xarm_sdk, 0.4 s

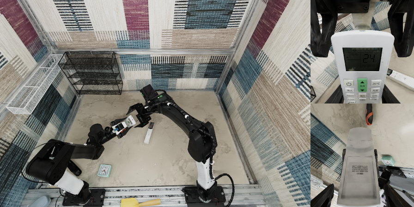R 325 61 222, -4 73 -68, -69 -51 -51, 77. L 343 95 165, 62 -78 -8, -69 -51 -51, 54. Camera -114 -61 890, 64 0 -77, -2 -100 -1
right.set_servo_cartesian([325.3, 60.6, 222.1, -142.8, 31.7, -31.4])
right.set_gripper_position(705)
left.set_servo_cartesian([343.2, 95.5, 164.6, -98.4, -58.8, -134.0])
left.set_gripper_position(497)

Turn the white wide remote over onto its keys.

right.set_servo_cartesian([325.4, 60.7, 221.9, -142.8, 31.8, -31.3])
right.set_gripper_position(336)
left.set_gripper_position(383)
